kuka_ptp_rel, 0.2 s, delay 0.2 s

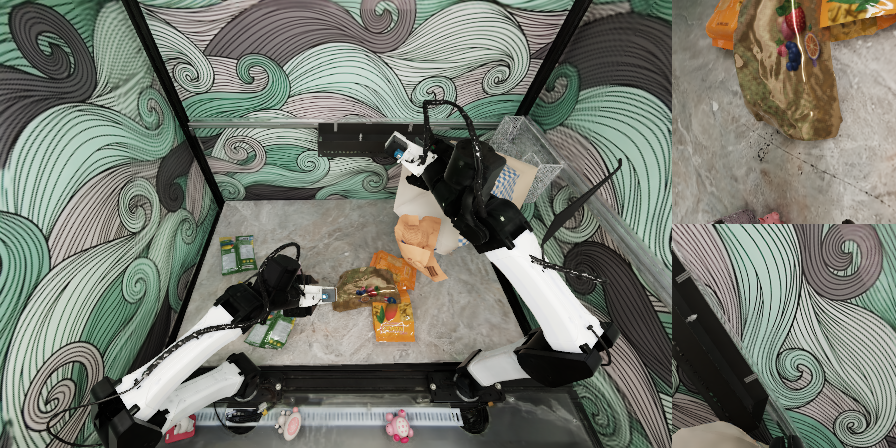R joints 36 83 109 -26 26 -60, 362 -121 557, 98 18 1, 8 -49 87, 3. L joints -39 51 47 -43 7 54, 191 116 201, 44 -53 -73, -86 -3 -50, 49. Camera -153 60 887, 65 0 -76, 0 -100 0

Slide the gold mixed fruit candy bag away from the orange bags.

R: PTP_REL {A1 0.27, A2 0.05, A3 0.05, A4 0.02, A5 0.54, A6 -0.36}
R: GRIP(0.0)
L: PTP_REL {A1 -1.55, A2 0.21, A3 -0.50, A4 1.75, A5 -1.24, A6 -1.53}
L: GRIP(50.1)
